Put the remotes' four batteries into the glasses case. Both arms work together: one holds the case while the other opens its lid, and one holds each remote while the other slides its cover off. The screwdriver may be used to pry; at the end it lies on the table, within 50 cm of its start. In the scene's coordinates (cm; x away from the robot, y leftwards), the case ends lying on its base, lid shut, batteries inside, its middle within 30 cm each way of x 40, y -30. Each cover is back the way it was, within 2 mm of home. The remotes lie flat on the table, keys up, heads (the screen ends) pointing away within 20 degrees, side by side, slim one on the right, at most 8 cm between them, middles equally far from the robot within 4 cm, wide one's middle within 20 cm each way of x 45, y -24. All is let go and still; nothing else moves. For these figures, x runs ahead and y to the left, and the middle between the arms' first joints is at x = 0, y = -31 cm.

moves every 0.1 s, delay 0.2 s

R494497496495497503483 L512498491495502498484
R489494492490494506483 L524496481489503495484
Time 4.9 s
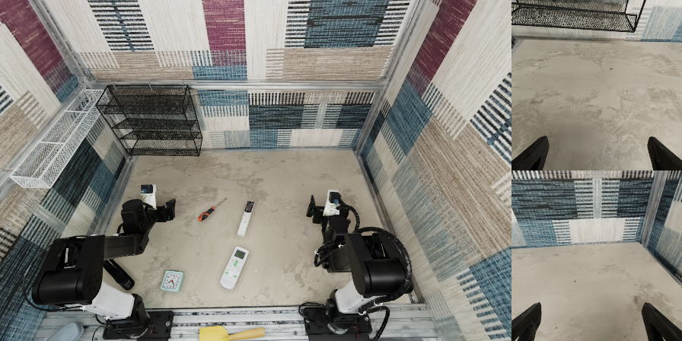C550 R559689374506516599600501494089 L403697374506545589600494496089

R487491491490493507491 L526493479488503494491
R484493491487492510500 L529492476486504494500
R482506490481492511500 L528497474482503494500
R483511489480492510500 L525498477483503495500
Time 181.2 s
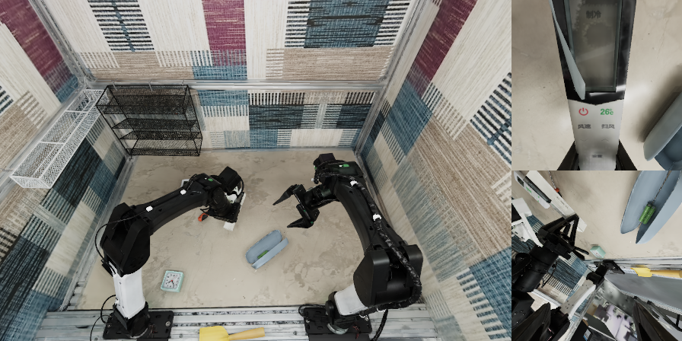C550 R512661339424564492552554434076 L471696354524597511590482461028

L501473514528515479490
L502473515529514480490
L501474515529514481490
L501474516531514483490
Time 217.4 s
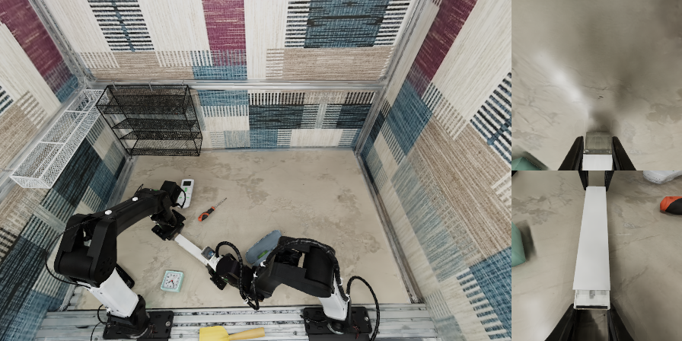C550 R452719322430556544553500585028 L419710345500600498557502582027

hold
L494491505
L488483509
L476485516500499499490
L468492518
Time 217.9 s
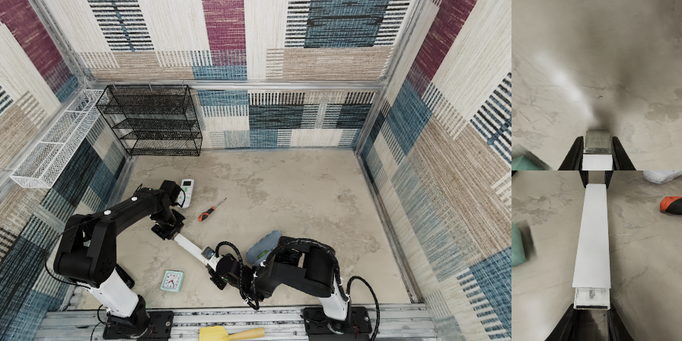C550 R452719322430556544553500585028 L418707347501600499556501583027

L473501511
L474508510496502500490
L473512512495503500490
L476510513496503499490
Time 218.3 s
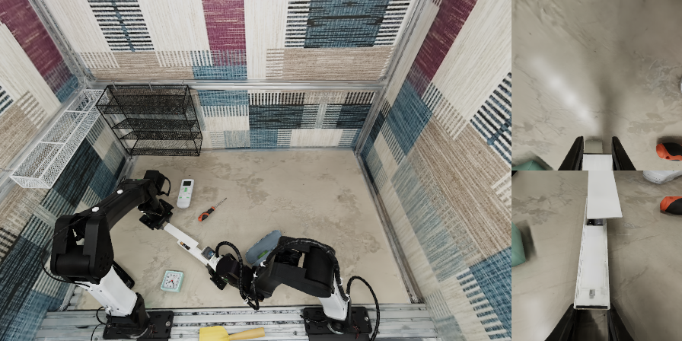C550 R452719322430556544553500585028 L408703353501600502554498584027

L472510516497502499490
L471510516497504499490
L476510514497504499490
L476512513497504499490
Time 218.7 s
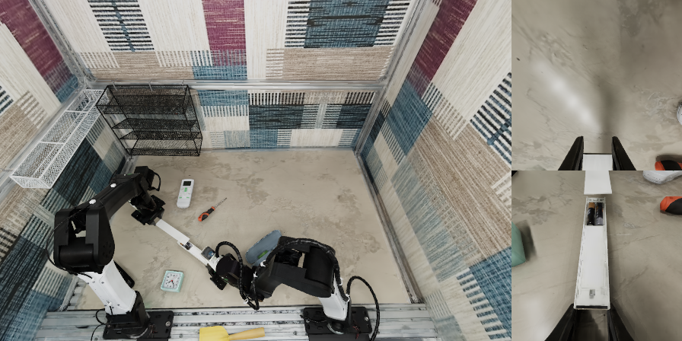C550 R452719322430556544553500585028 L398704359500600501554499584027

L479514511497505499490
L479515512497504499490
L485520508497503498490
L492523504497503498490
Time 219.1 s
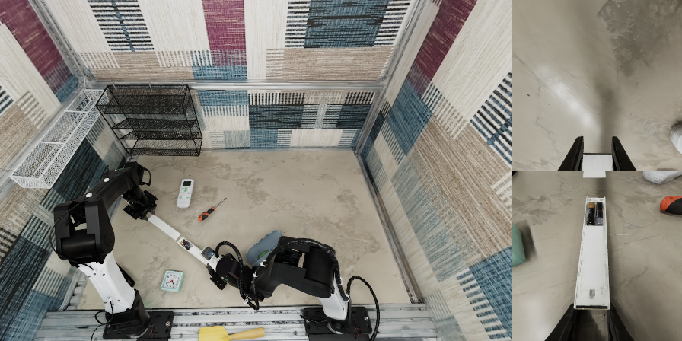C550 R452719322430556544553500585028 L389705364500600501556499583027

L498524502497503498490
L500521503498502499490
L500520502
L500520502
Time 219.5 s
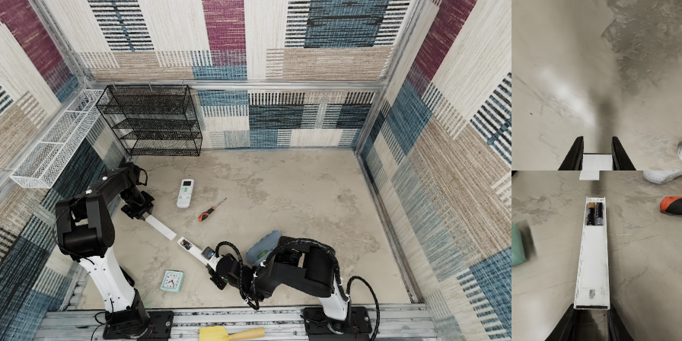C550 R452719322430556544553500585028 L387708365501600498557501582027

L500522500
L500524499
L500525497497500498490
L501523496497500498490
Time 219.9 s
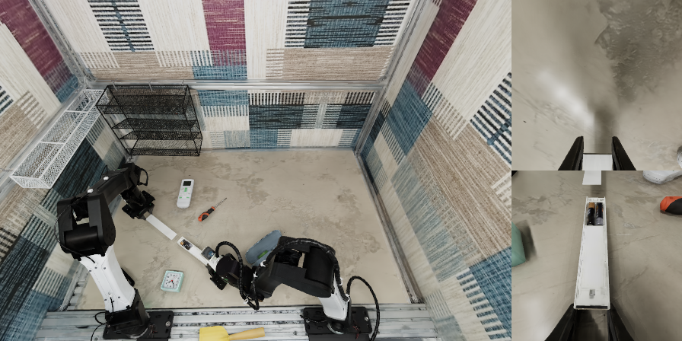C550 R452719322430556544553500585028 L386710366500600500558500582027

L501521495497500498490
L502518495497500499490
L502517495497500498490
L502517494497500498490
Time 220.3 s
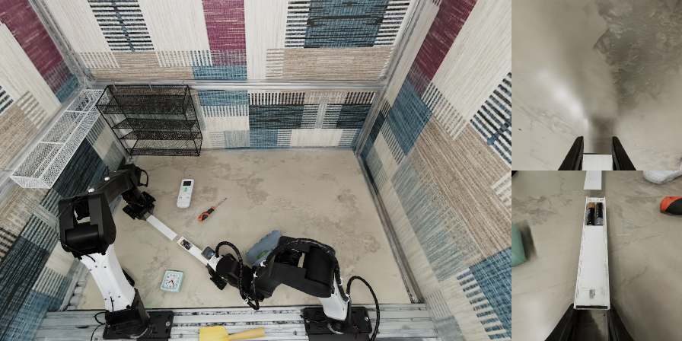C550 R452719322430556544553500585028 L386711366500600500558500582027

L502517494496500498490
L502515494497500499490
L501509497
L501502499
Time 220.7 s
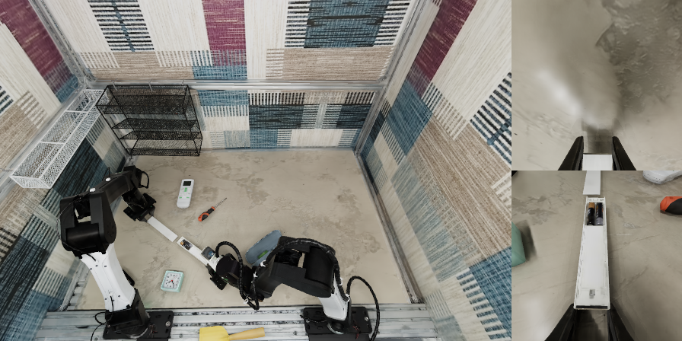C550 R452719322430556544553500585028 L386715365501600498558501582027

hold
hold
hold
hold
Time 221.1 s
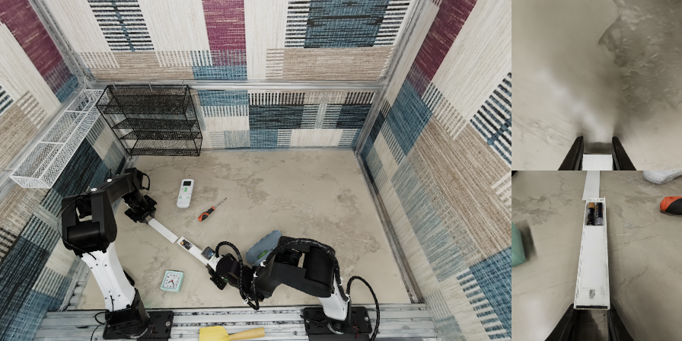C550 R452719322430556544553500585028 L386716365501600498558501582027

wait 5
L500499501500500500518
L500499501500500500518
L500499501500500500513
hold
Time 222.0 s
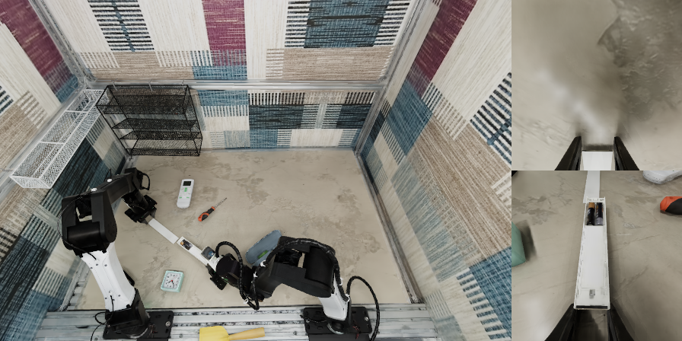C550 R452719322430556544553500585028 L386716365501600498558501582043

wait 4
L501480501
L502461500
L514459491502499500477
L525465481504498499477
